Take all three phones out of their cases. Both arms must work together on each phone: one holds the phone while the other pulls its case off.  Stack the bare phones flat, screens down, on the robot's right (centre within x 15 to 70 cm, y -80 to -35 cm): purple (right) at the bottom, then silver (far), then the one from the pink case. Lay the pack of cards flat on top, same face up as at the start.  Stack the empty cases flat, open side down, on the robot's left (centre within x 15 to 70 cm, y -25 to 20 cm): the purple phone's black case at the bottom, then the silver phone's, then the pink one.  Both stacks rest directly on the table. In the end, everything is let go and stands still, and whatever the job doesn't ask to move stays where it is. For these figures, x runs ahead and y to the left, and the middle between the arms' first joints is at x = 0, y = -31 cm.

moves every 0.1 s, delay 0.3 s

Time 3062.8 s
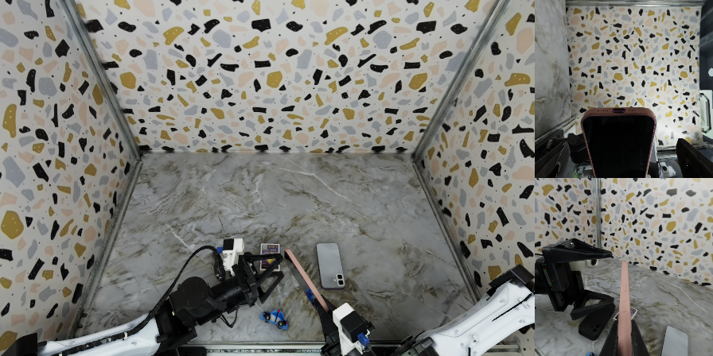C549 R525646299450501587586492550009 L509653320588490546491400496092

R504498502502503501492
R505499502502503501492
R505499503502503500492
R505499503502503500492
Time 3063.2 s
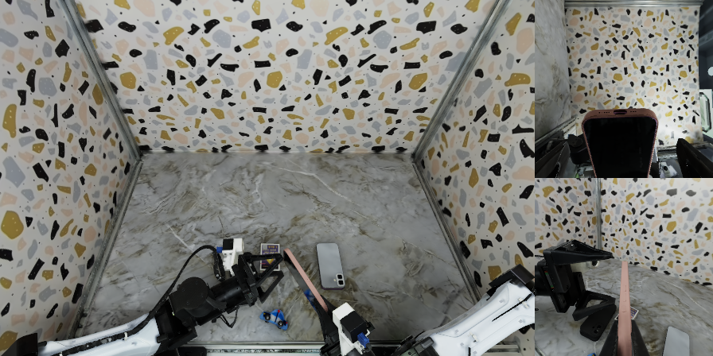C549 R525646299450501587586493550009 L509653320588490546491401495092

R505499503502503500492 L503500502499500501500
R505499502502503500492 L506499503
R505499502502503500492 L507498504499499501500
R505499502502503500492 L508494504
R504498502502503500492 L508488504
R504497502502503500492 L509482504501499498500
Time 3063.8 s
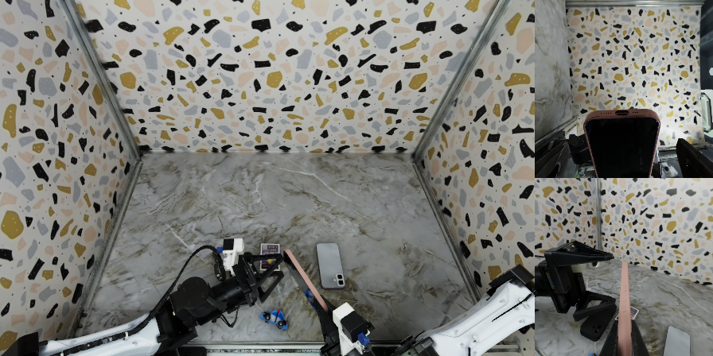C549 R525646299450501587587493550009 L509654320588492546493400495092

R503497502502502501492 L507479503502499497500
R503496501502502501492 L505477502502500496500
R502495501502502501492 L503482501502500496500
R502495501502502501492 L502485501502500497500
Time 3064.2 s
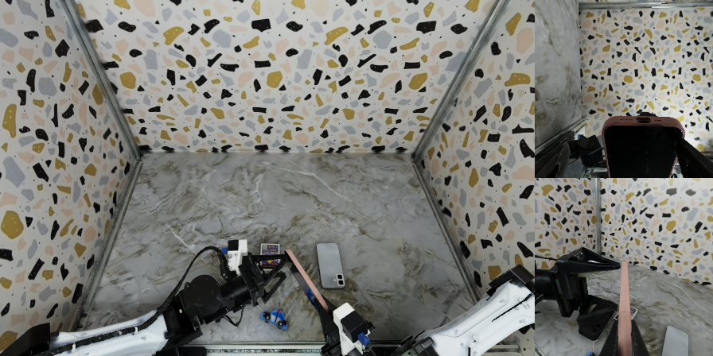C549 R525647299450501587587492550009 L512657322588497548498400498092

R502495502502503501492 L502484500502500497500
R502495501502503501492 L502484500502500497500
R502495501502502501492 L502485500501500497500
R503495501502502502492 L501491500
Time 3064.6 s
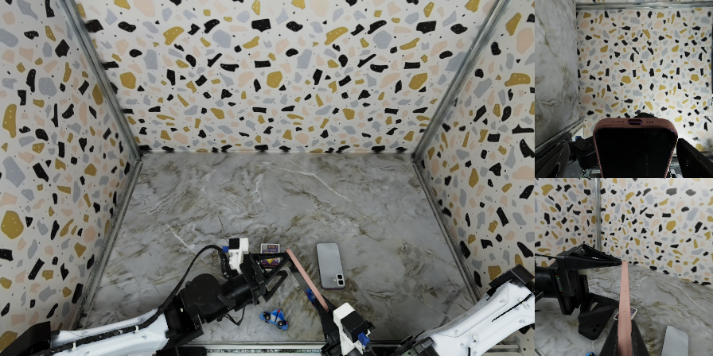C549 R525647299450501587587492549009 L512656322588496548497400497092

R503494502502502502492 L501497500
R503494502501503502492
R504495502501503502492
R504495502501502502492
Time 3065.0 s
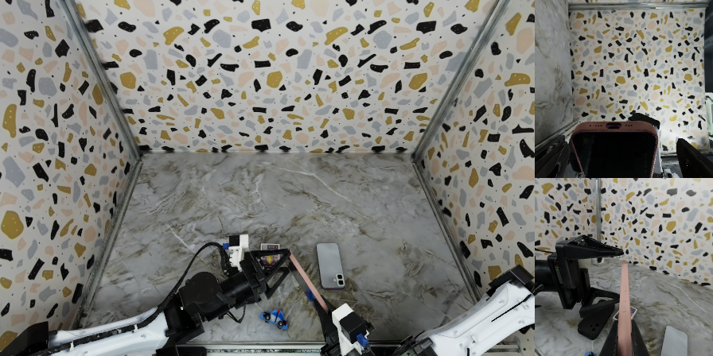C549 R525647299450501587586491549009 L513652322587493548494400496092

R504495502501502502492
R504495502501503502492 L501502500500500500488
R504495502501503502492 L502503500500500500488
R504495502502502502492 L501502501500500500493
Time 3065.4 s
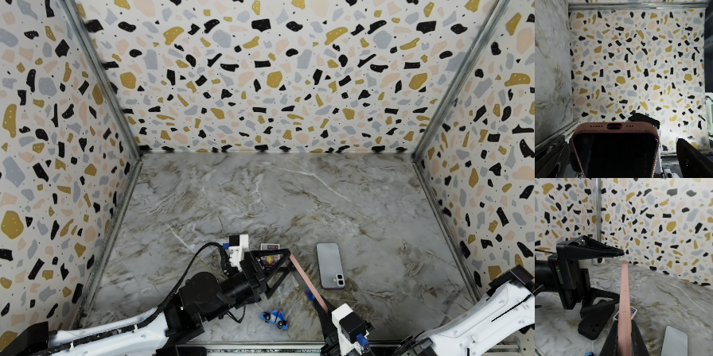C549 R525647299450501587586491549009 L513652322587493548494400496092

R504496502502502501492
R504496502502502501492
R504495502502503501492
R503496502502502501492
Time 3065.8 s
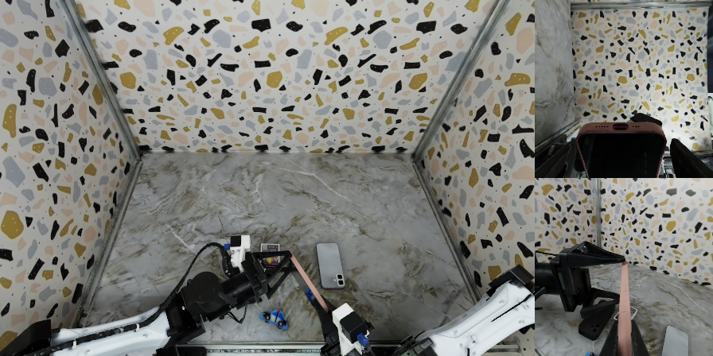C549 R525647299450501587587492549009 L513653322588494548495400496080

R503496502502503501492
R503496502502502501492
R503496502502502501492
R503496502502502501492
R503496502502502501492
R503497501502502501492
R503498501502502501492 L500502500
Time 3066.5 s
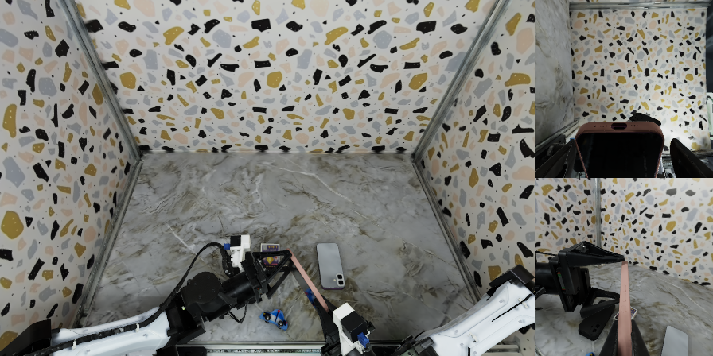C549 R525646299450501587587492549009 L513653322588493548495400496080

R503499502502503501492 L500503500
R503499502502503501492 L500503500
R503499502502503501492 L500503500
R503500502502502501492 L500504499
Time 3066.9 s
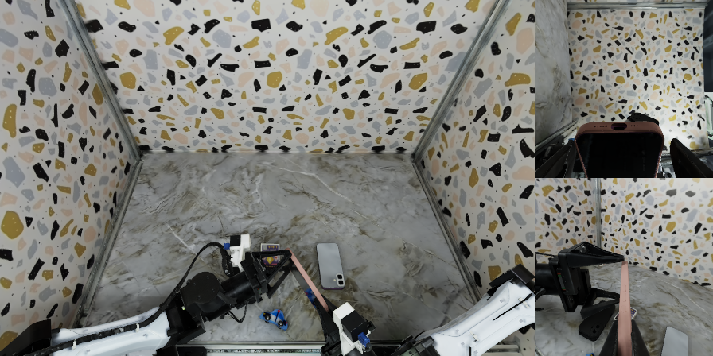C549 R525646299450500587587492549009 L513652322587492548494400495080

R504500502502503500492 L500504499
R504500502502502500492 L500504500
R504500502502503500492 L500503500499500501474
R504500502502503500492 L500502500499500501474
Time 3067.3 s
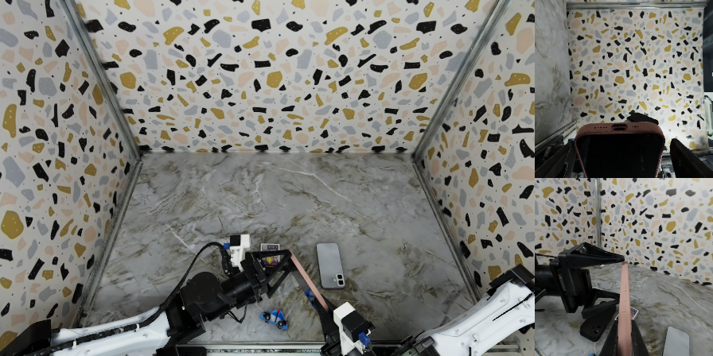C549 R525645299450500587587493550009 L513652322587492548493400495080

R504500502503503499492 L500500500500501500481
R504500502503502499492 L500500500500500500482
R504499502503502499492 L500500499500500500482
R504499502503503499492
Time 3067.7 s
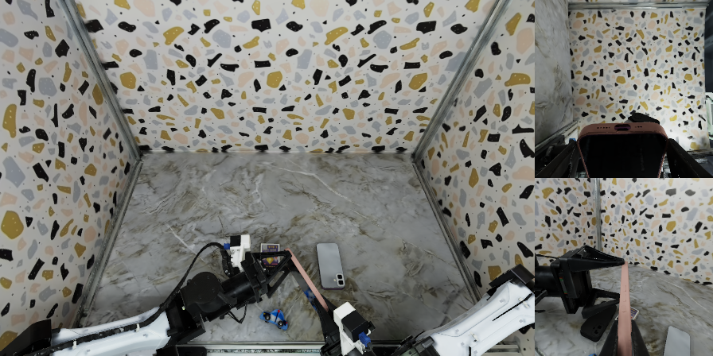C549 R525646299450500587587494550009 L513652322588493548494400496074

R504499502503503499492
R504499502503503499492
R504498502503503499492
R504498502503503499492
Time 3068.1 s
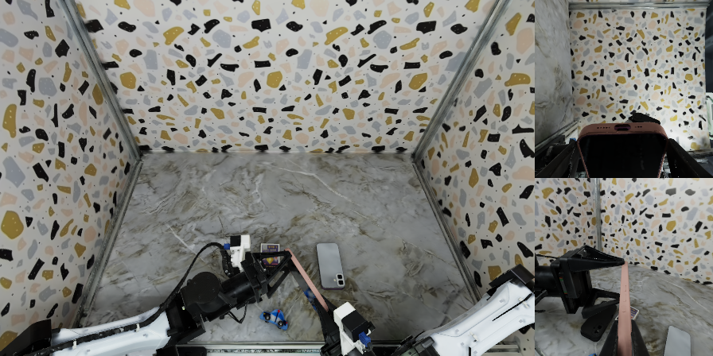C549 R525646299450500587587494550009 L513653322588493548494400496074

R504498502503503499492
R504497502503503499492 L500498500
R504497502503503499492 L500498500
R504497502503503499492 L500498500
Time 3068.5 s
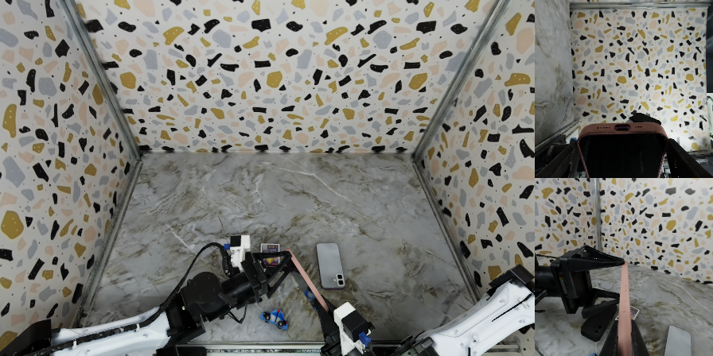C549 R525646299450500587587494549009 L513653322588494548495400496074

R504496502503503499492 L500497500
R504496502503503499492 L500497500
R504496502503503499492 L500497500
R504495502503502499492 L500497500
